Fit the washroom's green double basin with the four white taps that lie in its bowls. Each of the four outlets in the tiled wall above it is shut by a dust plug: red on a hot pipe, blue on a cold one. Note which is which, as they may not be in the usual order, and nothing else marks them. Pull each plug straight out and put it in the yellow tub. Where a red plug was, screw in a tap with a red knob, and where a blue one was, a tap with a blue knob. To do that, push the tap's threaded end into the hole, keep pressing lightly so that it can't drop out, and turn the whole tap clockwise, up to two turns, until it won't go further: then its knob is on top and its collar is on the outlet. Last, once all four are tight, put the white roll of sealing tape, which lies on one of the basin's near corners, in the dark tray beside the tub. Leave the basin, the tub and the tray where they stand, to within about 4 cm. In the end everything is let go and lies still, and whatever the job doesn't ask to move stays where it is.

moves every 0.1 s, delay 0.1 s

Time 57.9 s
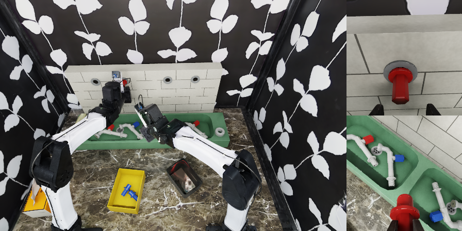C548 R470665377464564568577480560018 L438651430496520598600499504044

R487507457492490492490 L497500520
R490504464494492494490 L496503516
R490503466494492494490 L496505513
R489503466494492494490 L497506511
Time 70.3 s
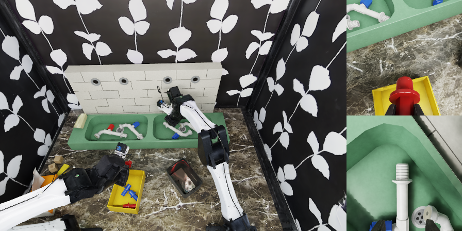C548 R496700413477590537563485576044 L450686341522569569595502468018

R500498500 L503541489493502501490
R500497500 L504538495496500500490
R500498500 L505530499
R500498500 L507522501
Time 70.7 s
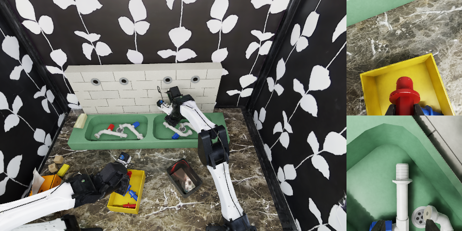C548 R496700413477590537563485576044 L449698336521576562594502465018

R500498500 L507517502501499497490
R500498500 L506515502
R500498500 L505514501
R500498500 L504513500
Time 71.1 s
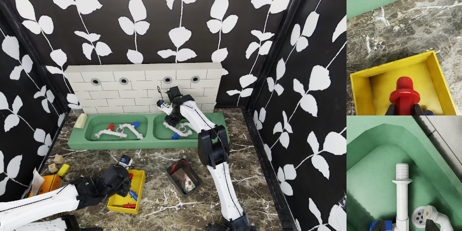C548 R496700413477590537563485576044 L450703337522575563594501465018

R500498500 L503512500
R500498500 L503513500
R500498500 L502514499
R500498500 L502512499
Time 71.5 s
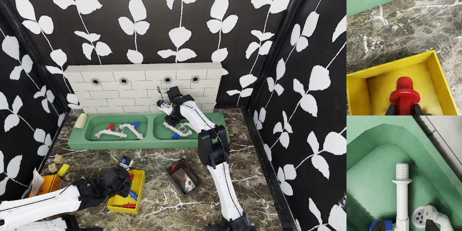C548 R496700413477590537563485576044 L450705337523574563594501465018

L502509499
L502506499
R500498500 L502506499
L501507499
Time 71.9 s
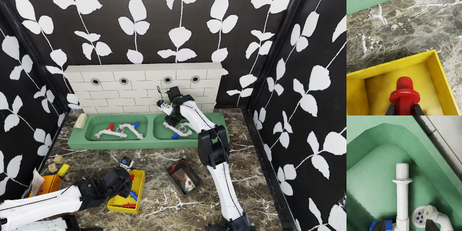C548 R496701413478590536563485576044 L450706337523574563594500466018

R500498500 L501507498
L500506498
R500498500 L500504499
R500498500
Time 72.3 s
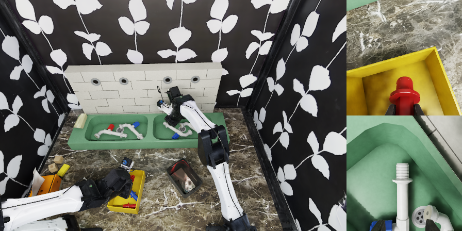C548 R496701413478590536563485576044 L451708337523575562594500466018

R500498500
hold
hold
R500498500
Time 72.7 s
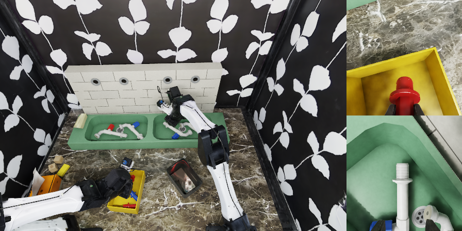C548 R496701413478590536563485576044 L451708337523575563594500466018

R499505502501500501500 L499500500500500501518
R498512504501499502500 L499500500500500501518
R496518508503499503500 L499500500500500501515
R495519512505499504500
R494522512505499504500 L498485497
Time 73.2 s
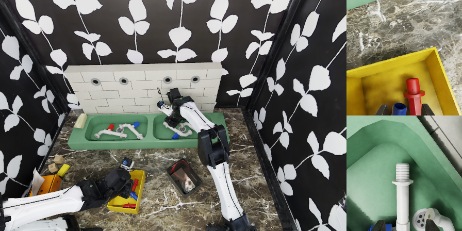C548 R496704414477590537563485576044 L451708337523575563594500466034

R493522512504499504500 L497470494501500500500
R493524510503499503500 L496455492
R494520508502499503500 L497461496502498498500
R495530505499499501500 L494471497505494495500
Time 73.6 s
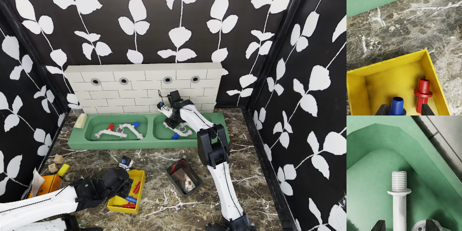C548 R495707417475588541563483576044 L452700335525573563594499465034

R495538503497499501500 L492482498507490492500
R496540501496499500500 L493480501511487487500
R497538499496499500500 L494478506514484484500
R497529498497499500500 L497477513515482481522
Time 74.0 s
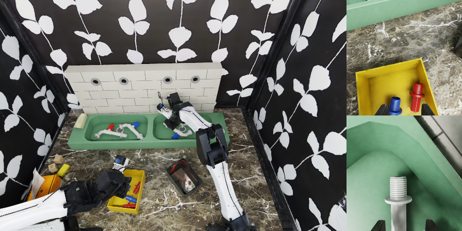C548 R494712418475588541563483576044 L451693334526566570595493471034

R497523498 L499474517516482480522
R497521498 L500472521517482478512
R498521498497499500500 L501470522518482477500
R498521497497499500500 L502469523518482477500
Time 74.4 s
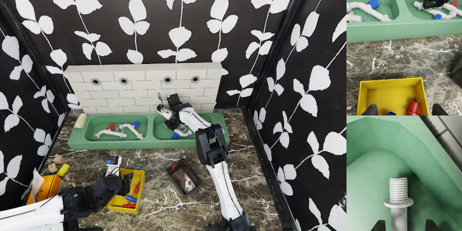C548 R494713418475588541563483575044 L451688338524551583597481483055

R498521497497499500500 L503468524519483476500
R498519497497499500500 L504467524519483476500
R498514497 L503468523519484476500
R499506498 L502470518515488481500
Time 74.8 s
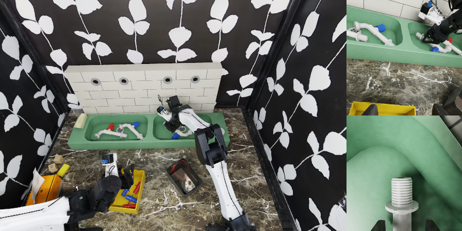C548 R494717418475589539563484576044 L452683344518533593594466494055

L501471516514489481500
R499497501 L500472514513489482500
R500497501 L499477513512490484500
R500497501 L498482510509492488500
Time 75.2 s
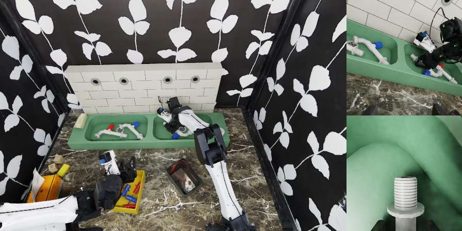C548 R494719417475589538563485576044 L453677349512518598588453498055

R500497501 L497482509508493489500
R500497500 L498482508508494490500
R500497501 L498484508508493491500
R500497501 L498485507508493491500
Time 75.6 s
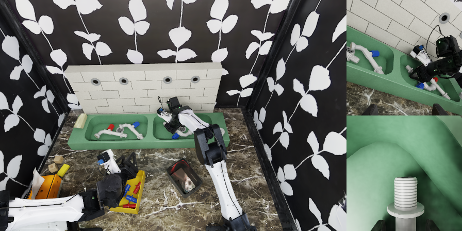C548 R494719417475589538563485576044 L454674351508510599583444499055

R500497501 L497485507508493492500
R500497500 L497487506507495493500
R500497500 L497489504505497496500
R500497500 L497492502503499498500
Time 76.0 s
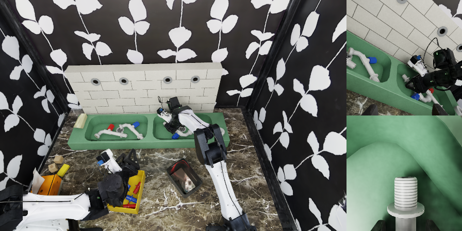C548 R494719417475589538563485577044 L454671353503504600579438500055

R500497501 L497495501
R500497500 L497497501
R500497501 L497497501
R500498500 L498497501
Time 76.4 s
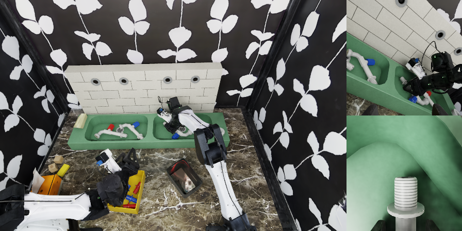C548 R494719417475589538563485577044 L454670353502502600578437500055

R500498500 L498498501
R500497500
R500498501
R500498500
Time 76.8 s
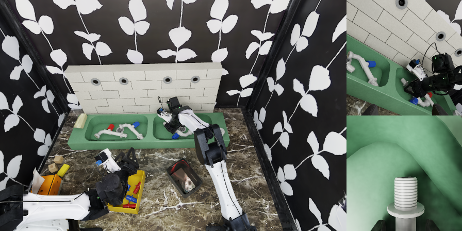C548 R494719417475589538563485577044 L453670353501502600578438500055

R500498500
R500498500
R500498501
R500498500500500500460 L502500515500500500515
R500498500500500500460 L503501530500500500514
R500498500500500500477 L506501537500500500508
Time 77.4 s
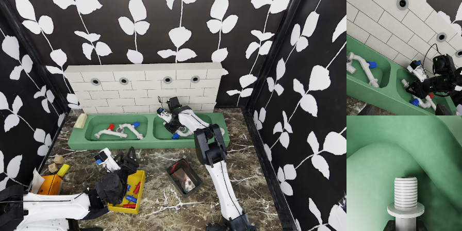C548 R494719417475589538563485577021 L451670355500502600578438502066

R500498500500500500484 L512496526501503499500
R500498500500500500484 L514491512502505497500
R500498501500500500484 L511491503502504497500
R500498501 L509493502502503498500
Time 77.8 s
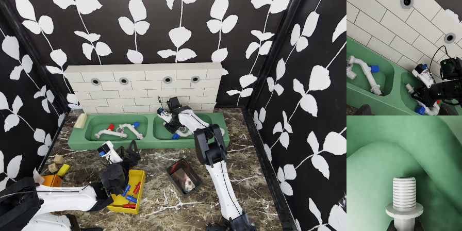C548 R494719417475589538563485577018 L451672363499503600579439503070

R500494501 L507493502501502498500
R499491501 L507493502
R499477498 L506495502
R500464495 L504498501
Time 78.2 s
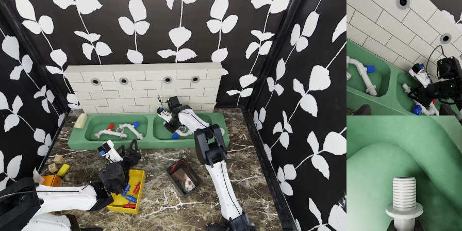C548 R494717417475589538563485577018 L453670363501502600578438501070

R501455492 L502502500
R501459493 L501503500
R499456492499504505490 L501502500
R498457489496508509490
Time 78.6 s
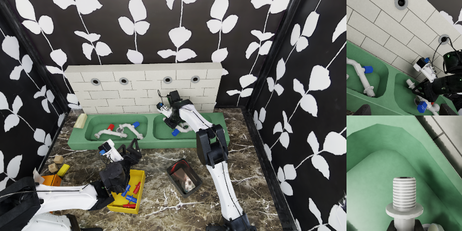C548 R494707416474589539563485576018 L453670363501502600578438500070

R493462486493512514490
R488463486491515517490
R481467486490517520490
R476469488489518521490
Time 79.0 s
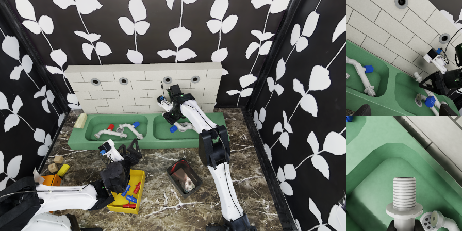C548 R491695414468587537571496570018 L453670363501502600578438500070

R471473486489519522490
R465474485489519523490
R459476485489519523490
R457477486490519523490
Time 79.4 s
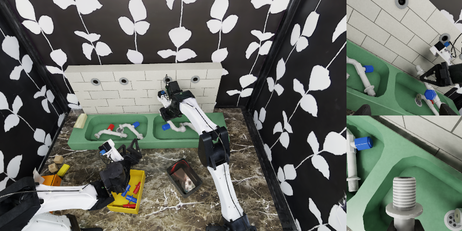C548 R484688411459584535581516556018 L453670363501502600578438501070

R456480489490519524490
R455481490490520524490
R455480492491520524490
R455479494492520524490
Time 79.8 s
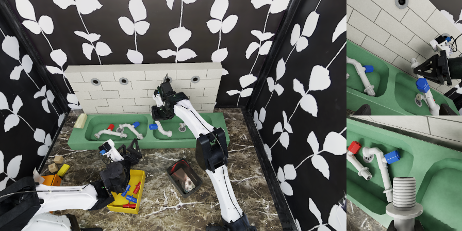C548 R471683407450579535585537538018 L453670363501502600578438501070

R467482497495515518490
R471482499495514517490
R475482500496513516490
R476483500496513516490
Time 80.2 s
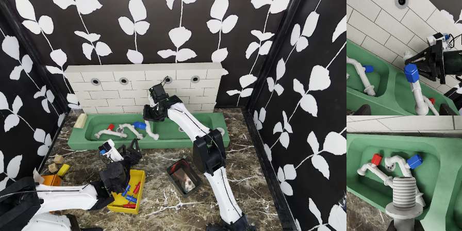C548 R461679404443574537582552522018 L453670363501502600578438501070

R479485498498510513490
R481485499499509511490
R484484500499508510490
R486485502500508509490
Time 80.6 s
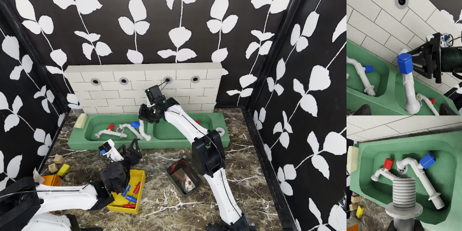C548 R455677403440570538578561511018 L453670363501502600578438501070

R488486502500507509490
R488486502501507508490
R489487501501506508490
R489487501501506507490
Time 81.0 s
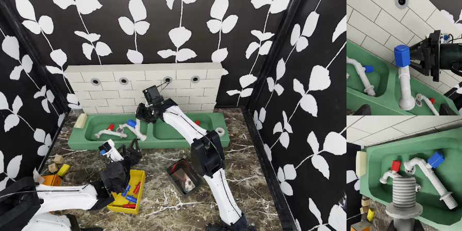C548 R452675403438568539575566505018 L453670363501502600578438501070

R491488501501505506490
R493489502502504505490
R495490503503503504490
R497491503503503503490
